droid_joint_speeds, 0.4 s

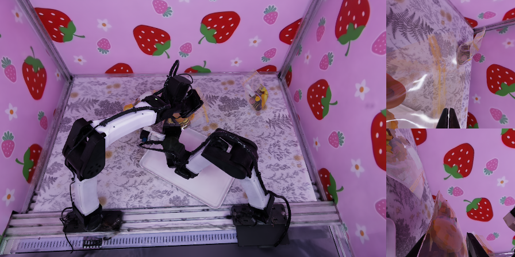R joints 60 119 50 66 51 -74, 353 29 146, 99 13 -3, 6 -24 97, 43. L joints -44 111 91 -15 5 -67, 392 -101 206, 53 -63 -58, 9 -63 77, 2. Camera -182 -36 913, 54 -4 -84, -4 -100 2

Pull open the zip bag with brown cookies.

[0.00, 0.01, 0.00, 0.01, 0.00, 0.00, 1.00, -0.01, 0.00, 0.00, 0.00, -0.02, -0.01, 1.00]
